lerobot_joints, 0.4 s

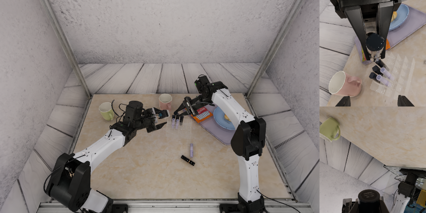R joints 19 125 121 -71 -53 76, 399 -29 220, -10 81 -58, -79 -42 -44, 19. L joints -26 84 58 0 27 45, 363 50 235, 53 -75 -40, -81 -31 -50, 50. Camera -135 61 887, 66 0 -75, 0 -100 0
{"right_j1.pos": 19.4, "right_j2.pos": 124.8, "right_j3.pos": 121.5, "right_j4.pos": -71.1, "right_j5.pos": -52.7, "right_j6.pos": 76.3, "right_grip.pos": 21, "left_j1.pos": -25.6, "left_j2.pos": 83.9, "left_j3.pos": 57.8, "left_j4.pos": -0.3, "left_j5.pos": 26.7, "left_j6.pos": 44.9, "left_grip.pos": 54}

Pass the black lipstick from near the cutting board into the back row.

{"right_j1.pos": 19.6, "right_j2.pos": 125.4, "right_j3.pos": 122.5, "right_j4.pos": -70.9, "right_j5.pos": -53.2, "right_j6.pos": 75.8, "right_grip.pos": 0, "left_j1.pos": -25.6, "left_j2.pos": 83.9, "left_j3.pos": 57.8, "left_j4.pos": -0.3, "left_j5.pos": 26.7, "left_j6.pos": 44.9, "left_grip.pos": 54}
